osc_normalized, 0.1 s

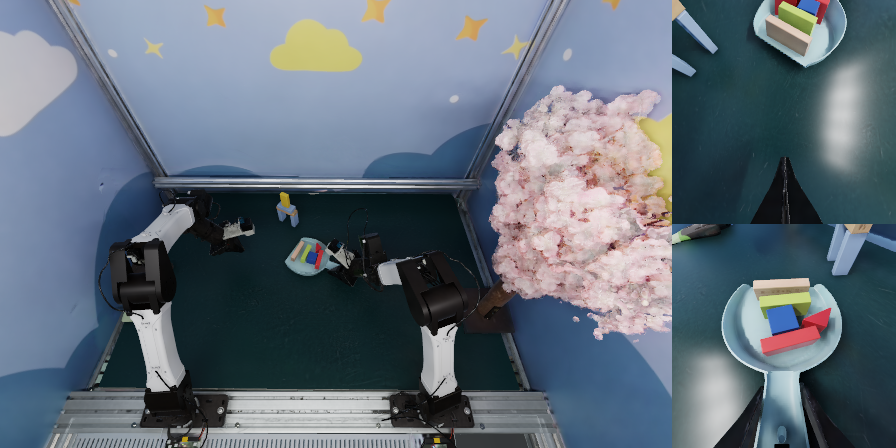R 400 -60 21, 32 73 -60, 90 -44 -7, 32. L 436 241 78, 6 -52 -85, -98 -18 4, 0. Camera -87 -57 894, 61 -1 -79, 0 -100 1

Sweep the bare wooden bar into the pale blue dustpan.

[0.018, -0.090, 0.002, 0.037, -0.020, -0.022, 1.00, -0.001, -0.001, 0.004, -0.005, 0.008, 0.001, 1.00]
